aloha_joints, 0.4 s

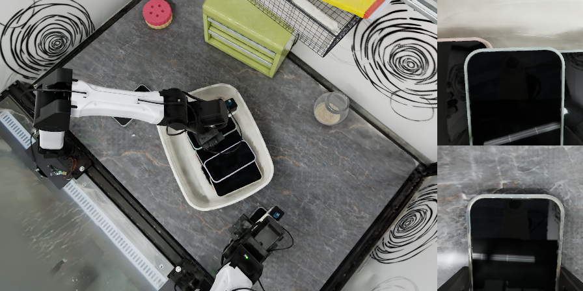R joints -1 69 27 -29 -1 -1, 229 -307 17, 33 0 -94, 1 -100 0, 79. L joints -41 120 91 -43 -5 -25, 362 -2 52, 29 -15 -94, -30 -95 5, 80. Camera 187 -200 902, 18 17 -97, 68 -73 0
[-0.722, 2.091, 1.587, -0.744, -0.085, -0.434, 0.85, -0.018, 1.199, 0.475, -0.505, -0.014, -0.022, 0.84]

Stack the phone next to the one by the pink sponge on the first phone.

[-0.723, 2.078, 1.621, -0.788, -0.087, -0.436, 0.66, -0.015, 1.176, 0.511, -0.572, -0.007, -0.022, 1.00]
